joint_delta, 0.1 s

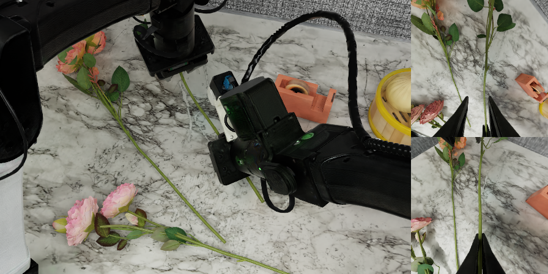R joints 52 107 68 -7 6 10, 311 74 101, 50 47 -72, 66 -75 -3, 4. L joints -22 110 99 -65 -11 -59, 397 179 161, 28 10 -95, 62 -78 10, 31. Camera -116 -6 711, 58 15 -80, 26 -97 0

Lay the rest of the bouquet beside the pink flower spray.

R500500499506500501496 L533406351572497528501
